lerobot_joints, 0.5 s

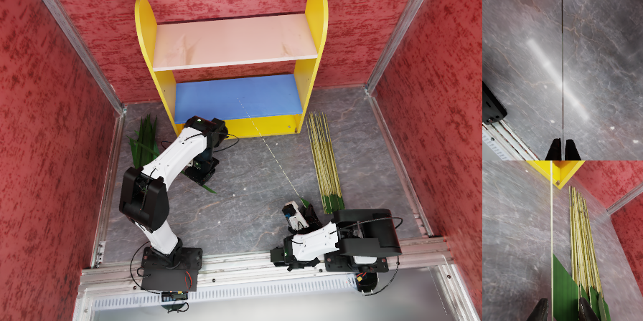R joints 91 101 35 -58 69 82, 157 -152 66, 94 -19 -29, 5 -74 67, 21. L joints -26 97 81 -88 -3 -86, 225 206 133, -19 16 -97, 83 -50 -25, 2. Camera -150 47 968, 48 3 -88, 1 -100 -2
{"right_j1.pos": 91.3, "right_j2.pos": 100.9, "right_j3.pos": 35.2, "right_j4.pos": -57.9, "right_j5.pos": 69.0, "right_j6.pos": 82.2, "right_grip.pos": 24, "left_j1.pos": -26.0, "left_j2.pos": 96.9, "left_j3.pos": 81.4, "left_j4.pos": -88.2, "left_j5.pos": -3.2, "left_j6.pos": -85.8, "left_grip.pos": 2}

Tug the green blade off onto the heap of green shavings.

{"right_j1.pos": 80.9, "right_j2.pos": 81.0, "right_j3.pos": 22.9, "right_j4.pos": -42.5, "right_j5.pos": 72.6, "right_j6.pos": 86.5, "right_grip.pos": 0, "left_j1.pos": -14.1, "left_j2.pos": 93.3, "left_j3.pos": 72.8, "left_j4.pos": -81.3, "left_j5.pos": -13.7, "left_j6.pos": -59.1, "left_grip.pos": 0}
